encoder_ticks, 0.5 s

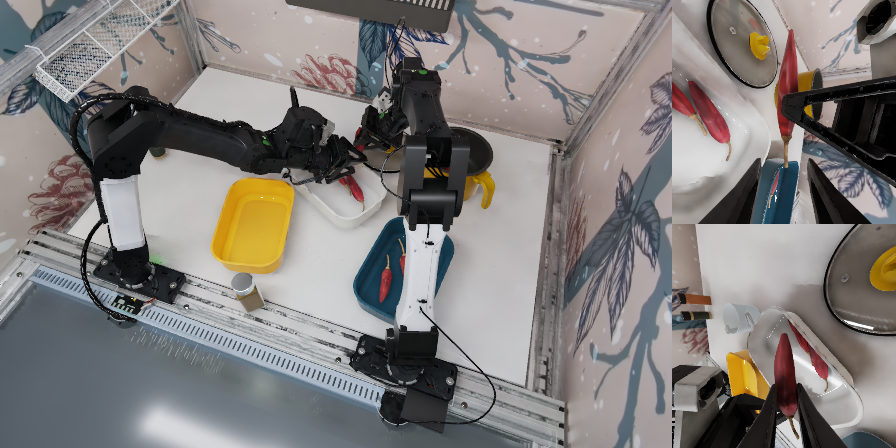R joints 17 124 114 -65 -33 10, 426 -75 152, 4 59 -81, 21 -79 -57, 21. L joints -46 107 66 11 4 -75, 366 -80 146, 56 -66 -50, 14 -51 85, 46. Camera -252 -246 842, 53 18 -83, 33 -94 0
2246,3461,3345,1309,1672,2165,21,1529,3262,2803,2170,2098,1195,46

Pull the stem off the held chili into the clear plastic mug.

2246,3461,3345,1309,1672,2165,19,1527,3311,2843,2187,2096,1196,46
